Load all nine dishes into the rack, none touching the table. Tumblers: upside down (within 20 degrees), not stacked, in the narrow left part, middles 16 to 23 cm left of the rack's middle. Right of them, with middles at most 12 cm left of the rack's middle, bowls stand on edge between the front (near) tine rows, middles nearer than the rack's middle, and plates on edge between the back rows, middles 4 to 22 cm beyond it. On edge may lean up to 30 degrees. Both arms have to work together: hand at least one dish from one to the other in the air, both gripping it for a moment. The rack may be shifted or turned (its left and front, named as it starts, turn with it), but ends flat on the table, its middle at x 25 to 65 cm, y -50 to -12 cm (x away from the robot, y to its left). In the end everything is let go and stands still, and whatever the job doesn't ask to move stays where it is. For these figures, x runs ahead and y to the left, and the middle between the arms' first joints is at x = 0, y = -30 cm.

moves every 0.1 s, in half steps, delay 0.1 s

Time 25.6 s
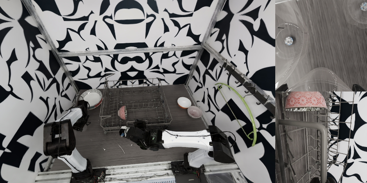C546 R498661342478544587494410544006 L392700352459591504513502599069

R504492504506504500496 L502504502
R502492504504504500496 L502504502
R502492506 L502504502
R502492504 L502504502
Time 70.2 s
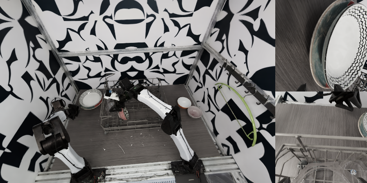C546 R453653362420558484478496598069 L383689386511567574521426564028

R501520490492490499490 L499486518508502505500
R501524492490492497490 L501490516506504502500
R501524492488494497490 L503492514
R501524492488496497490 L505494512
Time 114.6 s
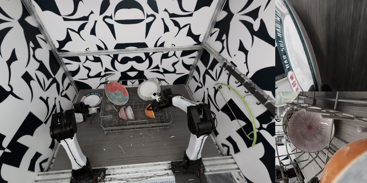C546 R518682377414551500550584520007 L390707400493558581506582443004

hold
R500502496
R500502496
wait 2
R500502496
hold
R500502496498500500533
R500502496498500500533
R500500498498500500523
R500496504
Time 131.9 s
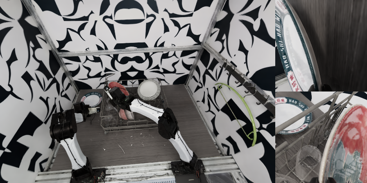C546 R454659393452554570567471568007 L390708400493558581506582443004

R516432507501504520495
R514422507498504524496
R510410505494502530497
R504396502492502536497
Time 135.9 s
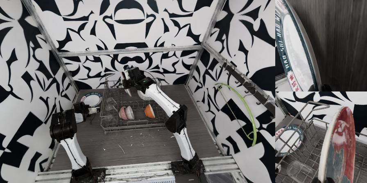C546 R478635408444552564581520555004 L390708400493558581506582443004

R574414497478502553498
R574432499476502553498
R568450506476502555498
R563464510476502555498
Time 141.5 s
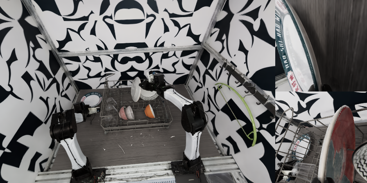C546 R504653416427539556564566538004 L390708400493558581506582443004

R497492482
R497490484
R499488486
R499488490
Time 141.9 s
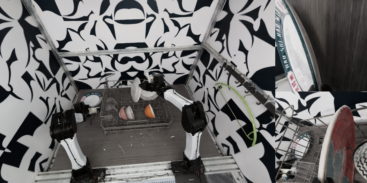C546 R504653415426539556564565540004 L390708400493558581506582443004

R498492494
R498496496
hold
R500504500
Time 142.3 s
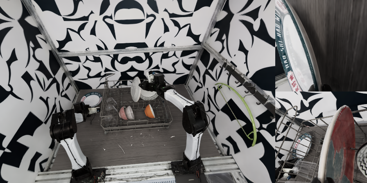C546 R503651414426538556564565541004 L390708400493558581506582443004

R500504500
hold
R500504500
R500504500
hold
R500504500
hold
R500504500498500500532 L500474500
R500504500498500500532 L500448500
R502506500498500500522 L500402498
R504518502494502496500 L498360500
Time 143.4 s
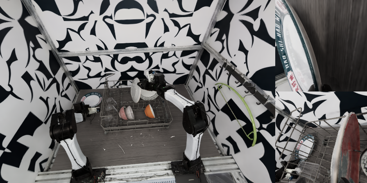C546 R503649414425535556562565543035 L391706399493561579508579439004

R524510494494502496500 L498318498516500505496
R545496485494502496500 L494278504531500510496
R582476473497506490500 L489240511547500513496
R617468466499512484500 L486206523561500518496
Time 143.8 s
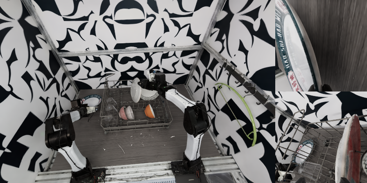C546 R507643413424532557561565545035 L393695390495570571512571430004

R649482458498522470500 L492190532567502516496
R665502453497528460500 L500188530569502517496
R670524439493532451500 L524202528565506510496
R675536429489534447500 L547214523562510506496
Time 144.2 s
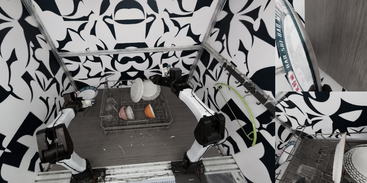C546 R531626406435531570573553544035 L393667389491561579513579440004

R670548413484536445500 L571228525556514500496
R667552403482536443500 L594236526554518496496
R656564386476534442500 L609244525553518489496
R651574376472534442500 L615254522551518483496
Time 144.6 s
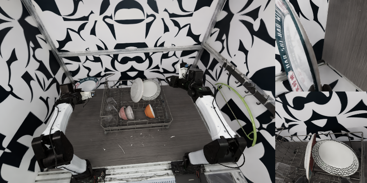C546 R557618391457537582589533532035 L404647392499558582516581443004

R635584363468532442500 L621272518546516473496
R626592356464532443500 L625294520541514463496
R599596372461528451500 L633328525531514450496
R579598391459524459500 L638360529524516441496
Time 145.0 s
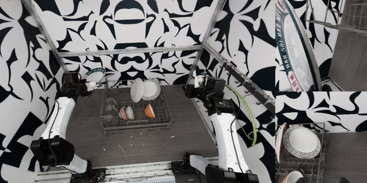C546 R576616368483544588598509515035 L423630394512555583527578444004

R550598437460514473500 L642376529518516435496
R534594472461510485500 L644374528519516431496
R522586493464506494500 L640366527517512425496
R518576499470506496500 L635360527516508417496
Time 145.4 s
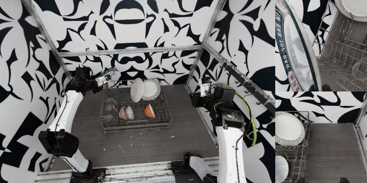C546 R580619359491549587599499511035 L444632396531560574548557433004

R516572501472506498500 L608364527510500414496
R516570503472506498500 L586374528502496414496
R514554501478504499500 L571388525492494413496
R510534501486504499500 L565398524488492415496
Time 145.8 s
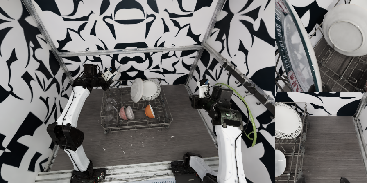C546 R582627360493558581600499509035 L458631400547559565572516433004

R504516498492502499500 L563400522487492417496
R500504498 L559396522489492419496
R498494498 L550400525491492423496
R498492500 L542408531491490429496
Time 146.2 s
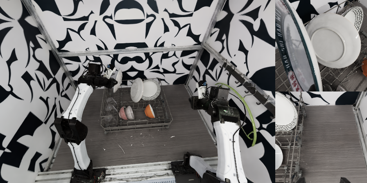C546 R582629360494561579600500508035 L463636402557560557580476445004

R496490502 L528422538488488435496
R496490502 L517432543486488441496
R498492500 L509434541491490449496
R500492500 L506432536497492456496
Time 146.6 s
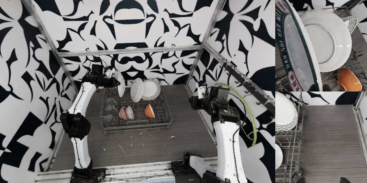C546 R582629360494561579600500508035 L466643405564560548576443469004

R500492500 L510414525514500467496
R498492500 L517394517530506476496
R498492500 L519382515541510483496
R498494500 L519378515547512487496
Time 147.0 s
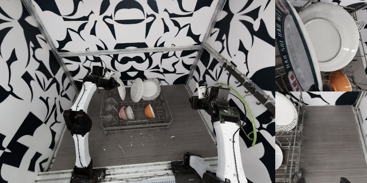C546 R582629360494561579600499508035 L465647407566561544573433484004

R500496500 L517378515549514489496
L517380515549514489496
L517390515547514491496
L511416515541512493496
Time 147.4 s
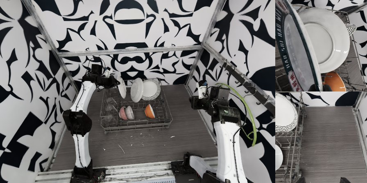C546 R582628360494561579600499508035 L466640407569555546570432478004

L507438514534508496496
L503450512528504498496
L499458510522500499496
L498468506516500501496
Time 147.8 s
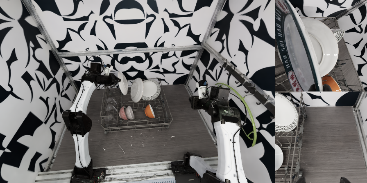C546 R582628360494560579600500508035 L468635408572549549567433469004

L498482504510498501496
L498500506
L498510506
L498514504
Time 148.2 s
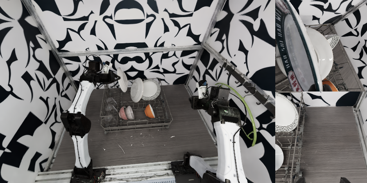C546 R582628360494560579600500508035 L468631409572546552567435464004

L498512504
L498510504
L498508504
L498508502
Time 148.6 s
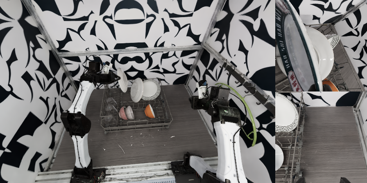C546 R582628360494560579600500508035 L467632409572546552567435465004

L498508504
L498508502
L498506502
L500506502
L500506502
L500504500
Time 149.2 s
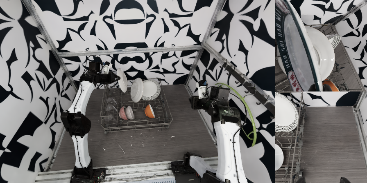C546 R582628360494560579600500508035 L467632409571547552568435465004

L500504500
L502504500
L502522498498504500496
L502542496496506500496
L506556496498506500496
L512546495504506498496
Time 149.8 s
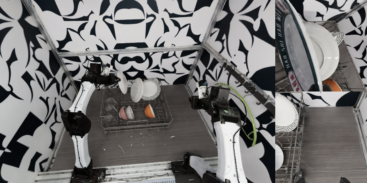C546 R582628360494560580600500508035 L467642409571551549568433471004

L514518495512506499496
L516496497520506497496
L516482499522506497496
L514482497520506497496
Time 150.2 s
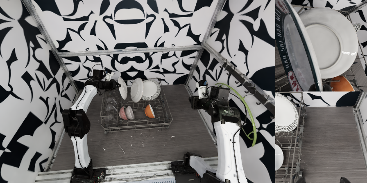C546 R582628360494560580600500508035 L466652409570552548569433472004

L514484497518506497496
L514490497516506497496
L514492495514506497496
L512494495512506497496
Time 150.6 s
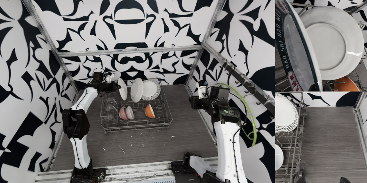C546 R582628360494560580600500508035 L466655409570551550569434471004

L512502497510506497496
L514512499508506497496
L518520499508508503496
L522528501506508506496
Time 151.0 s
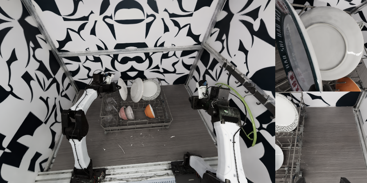C546 R582628360494560580600500508035 L466656409571549551568434468004

L532532502503508516496
L540538503502510526496
L538538503500508524496
L532538502497508518496
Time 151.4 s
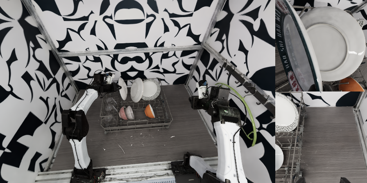C546 R582628360494560580600500508035 L468656409567552553573440466004

L526540502495508510496
L522540501494508506496
L522540501494508506496
L522540501494508506496
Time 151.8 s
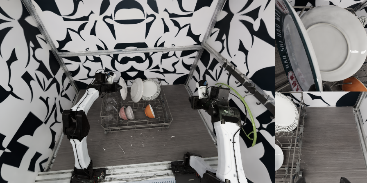C546 R582628360494560580600500508035 L468656409566553553574443465004

L520540499494508504496
L520538497492506501496
L518538497492506501496
L516536497492504499496
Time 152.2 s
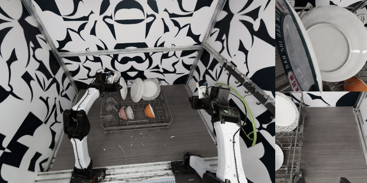C546 R582628360494560580600500508035 L468656410566554552575445463004

L516534495490504499496
L514532495490504499496
L514530495490502497496
L514530495490502497496
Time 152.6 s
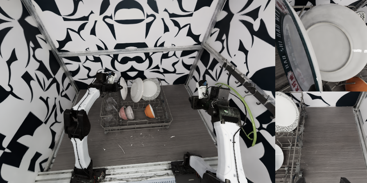C546 R582628360494560580600500508035 L469658410566555552575445463004

L513524493492502497496
L511516491492502495496
L507502490496502496496
L507490490498504494496
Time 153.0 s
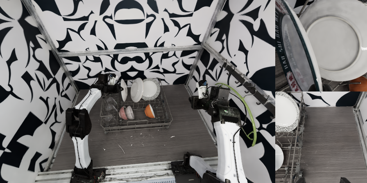C546 R582628360494560580600500508035 L469662410564557550576445465004

L509488491498504494496
L507488490498504494496
L507488490498504494496
L507488490498504494496
L507488490498504494496
L507488490500504494496
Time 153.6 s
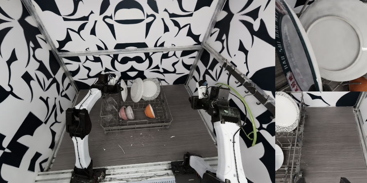C546 R582628360494560580600500508035 L469662410565557551576445466004

L507490490500504496496
L507490490500504496496
L507490492
L507490492
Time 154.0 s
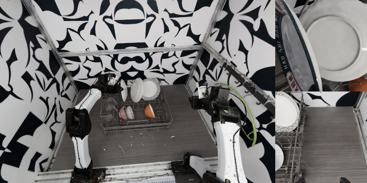C546 R582628360494560580600500508035 L469662410565557551576445465004

R496500532502492502500 L507490492500504496530
R492500562506486504500 L507490492500504496530
R483500611510472507500 L496492500502498502521
R476504647513464511500 L458504523505482514500
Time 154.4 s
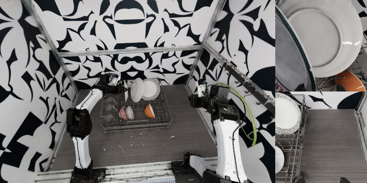C546 R581628367489559580599501513035 L479660405576551540564436458033

R471514668519454511500 L433488542505476518500
R468518674525450514500 L423470549505476518500
R463520664533446514494 L416448551505476520500
R461518664537444514494 L421452547503480520500
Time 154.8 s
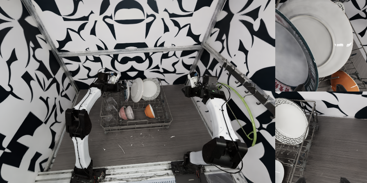C546 R579638395468556576594508533032 L473649408575548546566438457033

R460540654539442515494 L407476506498472530500
R460560646539440515500 L390494471495464538500
R460584624539440515500 L372496431497456544500
R461596608541438515500 L362460411509452551500
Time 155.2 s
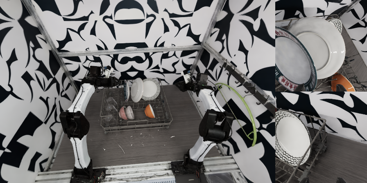C546 R575653419444543571581511557027 L463641404568552551572442462033

R458602583541440515500 L356444398517450553500
R457604567541442513500 L357450396516448555500
R445570550533458510500 L359486390510446555500
R431534544528470506500 L359512390504444556500
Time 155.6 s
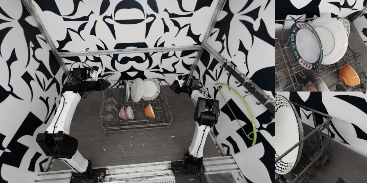C546 R571675433426529561565507576027 L448625382551553568586459468033

R442496524520482503500 L359532384500442556500
R455478513514486503500 L362534381500442556500
R478486503506492504500 L366542377498442556500
R490502497498494504500 L370548375498442554500
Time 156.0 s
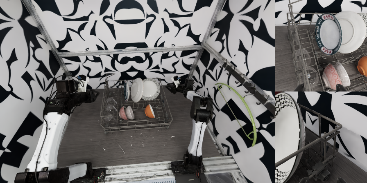C546 R563673437422523558559498581027 L435626360527556579596476484033

R494510496494496506500 L382550398495446550500
R494512496494496506500 L395552419491452544500
R494514496494498504500 L414542460490460535500
R496514496494498502500 L429538487486468529500
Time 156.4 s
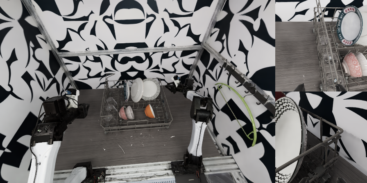C546 R563673436421522557558499581027 L426628343509554584599489496033

R498510498 L440528502486472523500
R498508498 L445526508487476521500
R498506498 L447524507489476519500
L449522507489476519500
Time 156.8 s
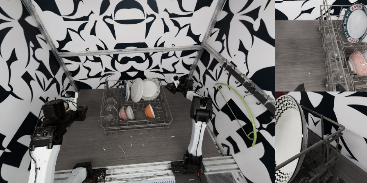C546 R563674436420523556558501582027 L425629343506555583600492499033

L454520505491478517500
L460514501493480516500
L468508498495484512500
L474504498497488508500
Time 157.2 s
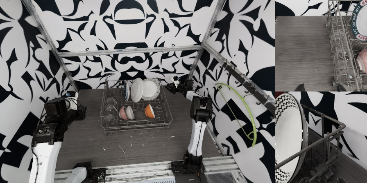C546 R563675436420524556558502581027 L421633344498559581600497505033

L482500497500492506500
L490498497500494504500
hold
hold
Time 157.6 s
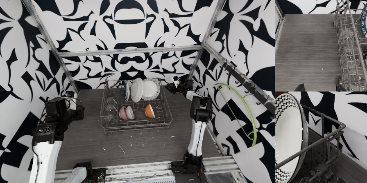C546 R563675436420524556558502582027 L418633344492560580600500509033

hold
L504496500
L504496500
L504496500
L504496500
L504496500
L504496500
L502496500
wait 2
L516492529500502496500
L530486556498504494500
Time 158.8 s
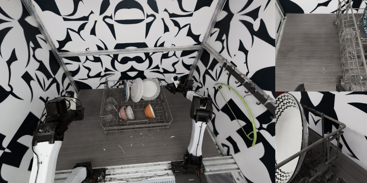C546 R563675436420523556558502582027 L419633344493560580600500509033

L550478599499508490500
L556478630495506490500
L562482646495506488496
L566478647499504486500
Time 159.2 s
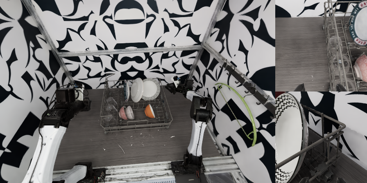C546 R563675436420523556558502582027 L430631362503565576600495500032

L567484639501504486500
L567486635503504486500
L569506631501506486500
L574524629499508486500
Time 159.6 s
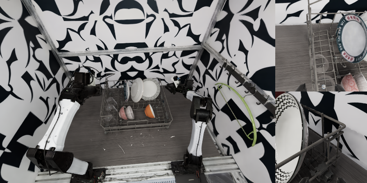C546 R563675436420523556558502582027 L441630384510566575599489497029

L576536625497508484500
L580536626497510484500
L576542617497510484500
L571550611497510486500
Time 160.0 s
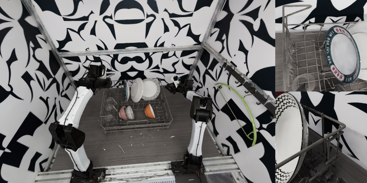C546 R563675436420523556558502582027 L453636404518566573598482492029

L554568590497508488500
L541580579497506492500
L526590562498504494500
L518588559502504494500
